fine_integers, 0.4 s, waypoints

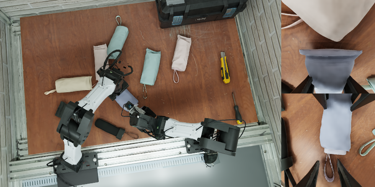R 175 -2 27, 40 35 -85, 66 -75 1, 45. L 303 76 18, -1 0 -100, 58 -81 -1, 54. Camera 67 4 1193, 17 -3 -98, -15 -99 1
17502,-219,2712,-26660,-10050,-7730,4507,30336,7645,1841,-29864,-9546,137,5359

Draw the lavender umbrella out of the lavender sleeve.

17070,-636,2060,-26646,-10290,-7411,4510,30336,7645,1841,-29865,-9546,127,4394
